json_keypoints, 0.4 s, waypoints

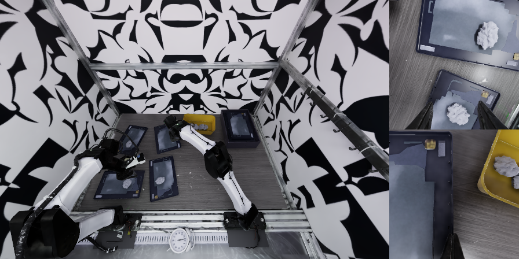R 465 45 81, 48 9 -87, 28 -96 6, 2. L 217 264 106, 12 -31 -94, -91 -40 2, 57. Camera -49 -55 801, 62 -1 -78, -1 -100 1
{"right": {"points": [407.2, 34.6, 185.9, 461.8, 55.4, 80.5, 468.1, 34.2, 81.9]}, "left": {"points": [203.2, 300.5, 218.9, 182.2, 248.3, 106.3, 252.3, 279.3, 104.9]}}

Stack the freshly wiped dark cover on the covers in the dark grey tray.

{"right": {"points": [426.4, -116.4, 225.3, 489.3, -94.0, 125.1, 493.4, -113.6, 125.3]}, "left": {"points": [203.1, 300.5, 218.9, 182.0, 248.3, 106.3, 251.9, 279.2, 104.8]}}
